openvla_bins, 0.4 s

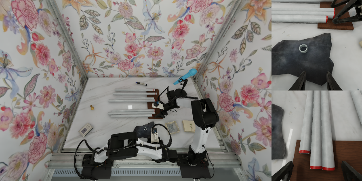R 160 175 963, -74 44 51, -2 -77 64, 85. L 114 327 829, -7 -25 97, 100 -6 6, 37. Camera 887, 0 -63 -77

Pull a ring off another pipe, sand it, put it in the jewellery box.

128 128 128 128 128 128 232 128 128 128 128 128 128 101
